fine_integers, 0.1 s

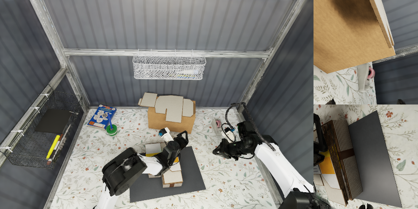R 299 -213 171, 23 56 -80, -14 -79 -60, 0. L 408 -60 139, 88 -45 -17, -4 -42 91, 59. Camera -84 62 902, 69 3 -72, 4 -100 0
29900,-21315,17129,-24930,2752,-2358,0,40787,-6005,13941,17603,6329,10776,5928

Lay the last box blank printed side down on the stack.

30045,-21308,17095,-24868,2747,-2409,0,42336,-6951,17404,15809,6561,11359,5956
